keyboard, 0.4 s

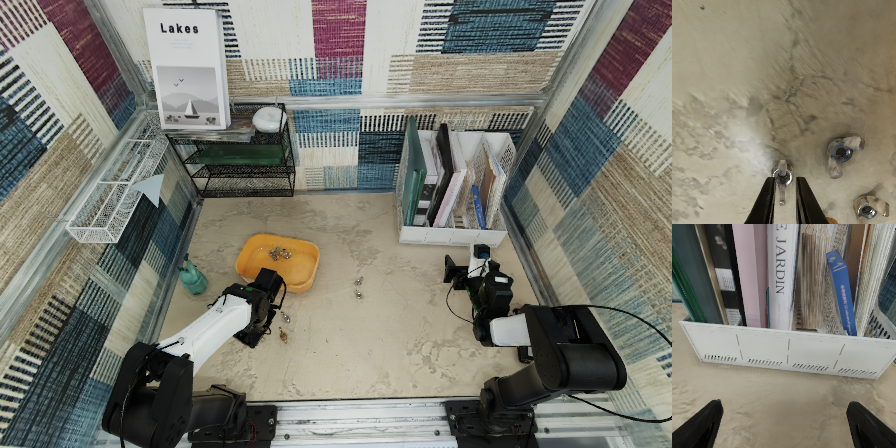R 358 781 490, 0 22 97, 100 -3 1, 89. L -232 848 307, -23 97 11, 45 0 89, 17. Camera 891, -1 78 62, 100 1 0

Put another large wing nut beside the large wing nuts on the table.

L> d15 r48 w55 i5 q6 l1
